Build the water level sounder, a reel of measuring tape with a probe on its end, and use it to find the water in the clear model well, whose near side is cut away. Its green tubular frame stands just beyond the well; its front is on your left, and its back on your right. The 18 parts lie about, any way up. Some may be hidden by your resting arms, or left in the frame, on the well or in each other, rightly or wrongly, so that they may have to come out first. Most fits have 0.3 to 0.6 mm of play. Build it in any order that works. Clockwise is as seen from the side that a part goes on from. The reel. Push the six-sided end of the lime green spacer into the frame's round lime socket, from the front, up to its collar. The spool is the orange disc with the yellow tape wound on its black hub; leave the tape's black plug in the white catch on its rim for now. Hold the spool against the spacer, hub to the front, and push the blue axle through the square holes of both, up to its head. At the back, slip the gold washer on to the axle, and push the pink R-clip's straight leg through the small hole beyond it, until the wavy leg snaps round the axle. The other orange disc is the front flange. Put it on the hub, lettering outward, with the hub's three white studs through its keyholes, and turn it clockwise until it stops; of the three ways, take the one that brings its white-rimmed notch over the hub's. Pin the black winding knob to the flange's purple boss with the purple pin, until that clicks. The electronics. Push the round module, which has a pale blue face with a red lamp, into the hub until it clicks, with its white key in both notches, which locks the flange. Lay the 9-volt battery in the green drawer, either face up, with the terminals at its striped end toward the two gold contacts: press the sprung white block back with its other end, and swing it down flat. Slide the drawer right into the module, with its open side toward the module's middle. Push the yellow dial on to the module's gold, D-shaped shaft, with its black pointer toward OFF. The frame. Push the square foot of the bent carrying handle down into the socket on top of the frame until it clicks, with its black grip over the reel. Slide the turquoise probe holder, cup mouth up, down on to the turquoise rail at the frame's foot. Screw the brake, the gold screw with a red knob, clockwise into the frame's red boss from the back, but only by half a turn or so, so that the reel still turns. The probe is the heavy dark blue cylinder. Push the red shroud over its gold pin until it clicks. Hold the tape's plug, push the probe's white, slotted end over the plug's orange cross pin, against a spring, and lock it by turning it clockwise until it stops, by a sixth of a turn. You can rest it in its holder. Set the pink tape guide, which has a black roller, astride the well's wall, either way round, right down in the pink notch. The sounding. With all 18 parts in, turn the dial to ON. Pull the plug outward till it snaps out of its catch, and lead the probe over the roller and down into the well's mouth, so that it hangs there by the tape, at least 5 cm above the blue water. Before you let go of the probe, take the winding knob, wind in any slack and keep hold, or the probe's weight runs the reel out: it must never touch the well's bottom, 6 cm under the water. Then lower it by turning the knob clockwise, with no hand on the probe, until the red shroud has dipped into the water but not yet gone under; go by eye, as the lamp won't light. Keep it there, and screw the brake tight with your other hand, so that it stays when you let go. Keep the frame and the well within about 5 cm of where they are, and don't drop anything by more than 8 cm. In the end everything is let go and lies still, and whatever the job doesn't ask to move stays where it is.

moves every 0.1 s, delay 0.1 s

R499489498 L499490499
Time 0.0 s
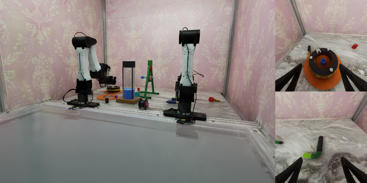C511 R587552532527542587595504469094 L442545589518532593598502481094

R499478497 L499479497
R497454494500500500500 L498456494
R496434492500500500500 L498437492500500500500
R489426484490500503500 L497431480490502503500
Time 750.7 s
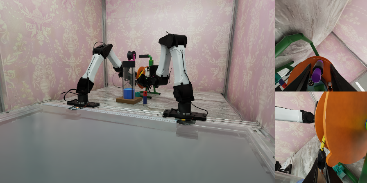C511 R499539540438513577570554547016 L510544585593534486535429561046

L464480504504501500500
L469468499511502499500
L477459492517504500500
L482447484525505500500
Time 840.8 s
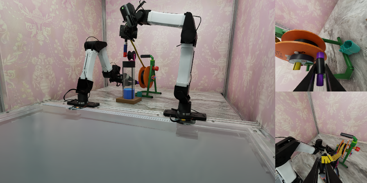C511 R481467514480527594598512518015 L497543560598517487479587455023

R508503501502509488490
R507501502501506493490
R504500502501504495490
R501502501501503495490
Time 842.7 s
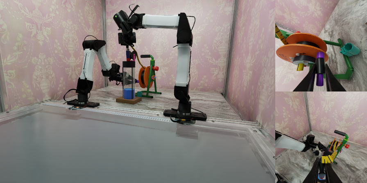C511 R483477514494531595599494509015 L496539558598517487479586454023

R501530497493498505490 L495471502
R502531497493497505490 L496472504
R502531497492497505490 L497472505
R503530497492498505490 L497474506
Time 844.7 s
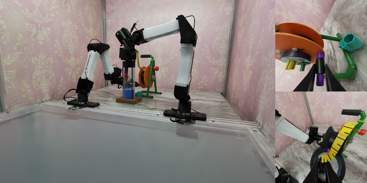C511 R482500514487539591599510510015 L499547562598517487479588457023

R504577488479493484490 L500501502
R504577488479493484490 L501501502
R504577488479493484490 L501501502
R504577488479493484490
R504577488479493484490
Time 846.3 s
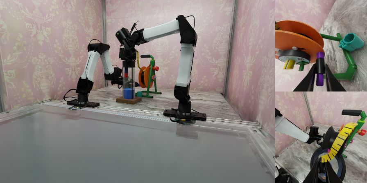C511 R482500515487539591599508511015 L499548563598518487478587456023

R497495502506491496490 L488477486
R499492501507490497490 L488472487
R500490501507490497490 L489470488
R500490500506492500490 L490468491
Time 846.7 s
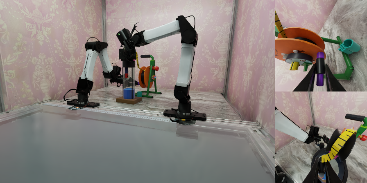C511 R481500515483535592598500518015 L498544560597518487478586454023

R500491500504494501490 L491466493503500498500
R500492500503496503490 L493466496504500497500
R501492499502497504490 L495469499504500497500
R502493499502498505490 L496473501504500498500
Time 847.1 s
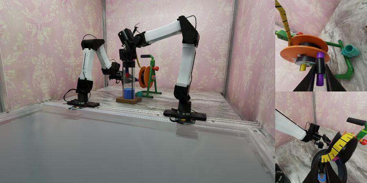C511 R481499516480533592597496523015 L496537558597518486478586453023

R502494499501498505490 L497479502503500498500
R502494499501499505490 L497479503504500498500
R500494500501499504490 L498479504505500498500
R499498500 L498478504505499498500
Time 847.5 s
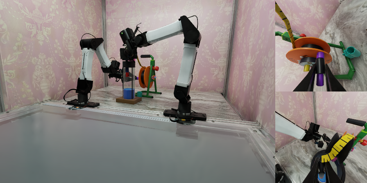C511 R481498515478532592597499524015 L496534558597518485477585452023

L498477505506499498500
L499477505506499498500
L499480505506499498500
L498484504506499498500
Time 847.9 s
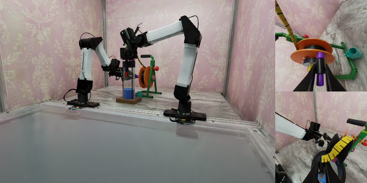C511 R481498516477531592597500524015 L496530558597517485478585452023

L498487503505499499500
L498489503505499499500
L498489503505499499500
L498490503505499499500
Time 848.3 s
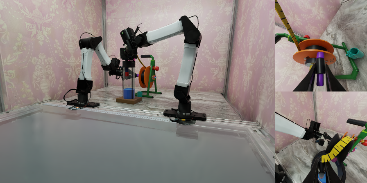C511 R481498516477531592597500524015 L496529559597517485478585452023

L498490503505498498500
L498491502505498499500
L497495502504498499500
L498498501
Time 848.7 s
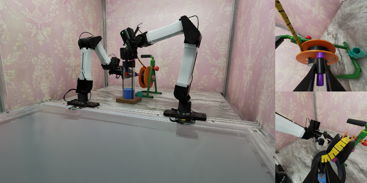C511 R481498516477531592597500524015 L496527559598517486479587456023

L498501501
L498502500
L498503499
L499503499
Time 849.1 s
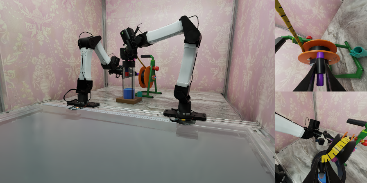C511 R481498516477531592597500524015 L496526559598516487480588457023

L499503498
L499503498
L499503498
L499503498
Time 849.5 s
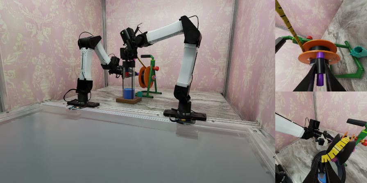C511 R481498516477531592597500524015 L496526559598516487480588458023

L499502499
L499502499
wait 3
L503496501
L505491503498502501500
L505491503
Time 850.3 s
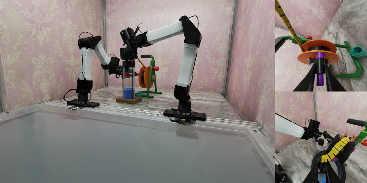C511 R481498516477531592597500524015 L496526559598516487479588457023

L504491504
L503494503
L503494503
L503494503
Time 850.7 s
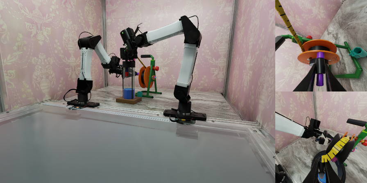C511 R481498516477531592597500524015 L496526559598517486478586455023

L502494503
L502495502
L502496502
L502497502
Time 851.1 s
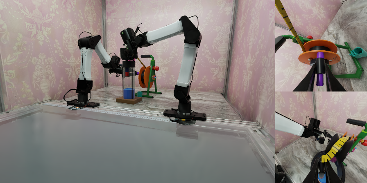C511 R481498516477531592597500524015 L496525560597518486478586455023

L501498501
hold
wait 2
R500500499500500499514
R500500499500500499511
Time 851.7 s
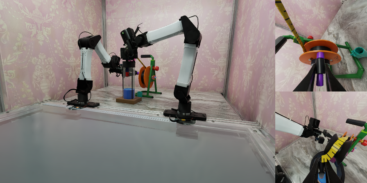C511 R482498516478531592597500523016 L497524560597517486478587456023

R499500499500500499509
hold
R498501499
R498501499
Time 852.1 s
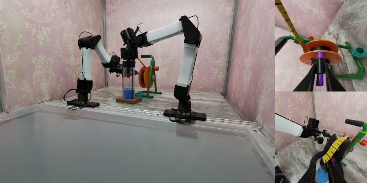C511 R482497516479531593597500522026 L497524560598517486478587456023

R498501499
R498501499
R499498494
R500495490
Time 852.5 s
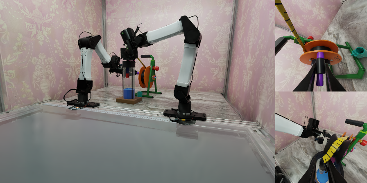C511 R482497516479531593597500522026 L497524560598517486478587456023

R503491483
R505488479
R505490483
R507491486
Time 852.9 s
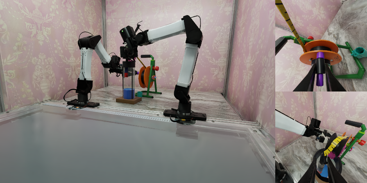C511 R482495511477530592597498524026 L497524560598517485479587456023

R508493488
R507492487
R508492491
R511493495500504501500
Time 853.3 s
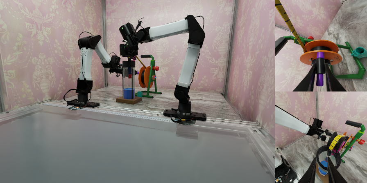C511 R481493506475531592596499527026 L497524560598517485479587456023

R512494496500505501500
R512494495500504500500
R512493495500504501500
R512493495500504501500
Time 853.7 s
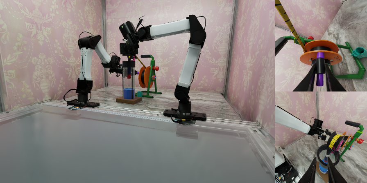C511 R481492504474531591596499527026 L497524560598517485479587457023

R511494498500505500500
R511496500500505500500
R510498502500505500500
R509500503500504500500
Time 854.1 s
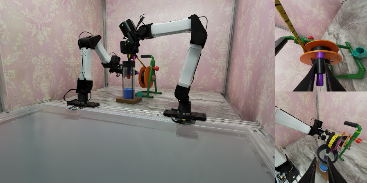C511 R482490503474531591596500527026 L497524560598517485479587457023

R509500503500504500500
R509499503500504500500
R508499502500504500500
R506498502
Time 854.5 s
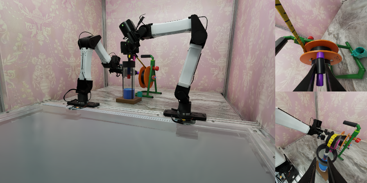C511 R483490503476532592597500525026 L497524560598517485479587457023

R503498501
R502499501
hold
hold
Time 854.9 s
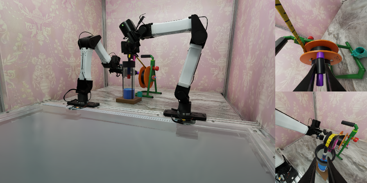C511 R484490503478531592597500524026 L497524560598517485479587457023

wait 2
R510499497499495495500 L501502500
R520497495498490490500 L501502499500498500500
R538499496499481482500 L500505498
R550507498500474474500 L500508497
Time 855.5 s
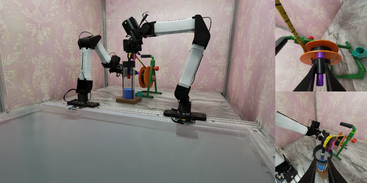C511 R489486502475531592596499526026 L497524560598517486479588457023

R548519502502470470500 L499512496
R537523503505467469500 L499515494
R524528506507466471500 L498518494
R516529507509465473500 L498521494497499502500
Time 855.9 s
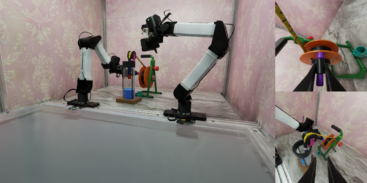C511 R514487506467535588587475542026 L497525560598515487481589460023

R510524509511465477527 L498525494496500502500
R507517510514464481527 L499528494495500503500
R505514513517464482514 L499532494495499503500
R506514515520463483500 L500534495495499503500
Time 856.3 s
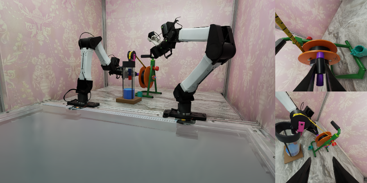C511 R528494512460537584571455554052 L496528559598514486481590461023

R507515518525462482500 L501534496495499503500
R510515521528462482500 L502531498496499503500
R513519527534461479500 L503527500497498502500
R515519530539460477500 L504523501
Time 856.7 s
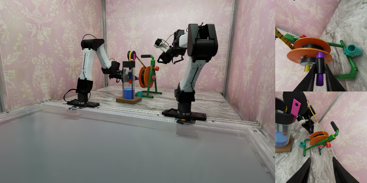C511 R537499520449531580552437558052 L496535558598515485479588457023

R515518531545460475500 L505521503
R515516530550462473500 L505518504
R511512527554464472500 L505514505
R509511526556467472500 L505512505
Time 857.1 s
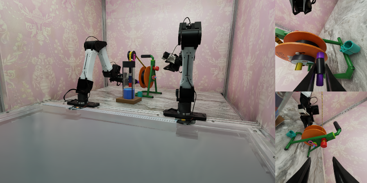C511 R548510535433520572522413545052 L497542560598517486479587456023

R504506525557471472500 L505510505
R502503524557474472500 L505509505
R488500521550478475500 L504507504
R477501521541482479500 L504506504
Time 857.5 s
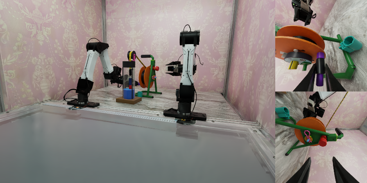C511 R551515547421506561494400502052 L499546562598517487479588457023

R471501515528488486500 L504505503
R468504511516491491500 L503504503
R480508504507495495500 L502502501
R491510502503497497500
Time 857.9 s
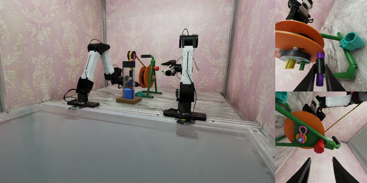C511 R543513552415501552481406472052 L500548563598517488479588457023

R498513501
R499514500
R499514500497499500500 L500499498
R499514500497499500500 L500499498
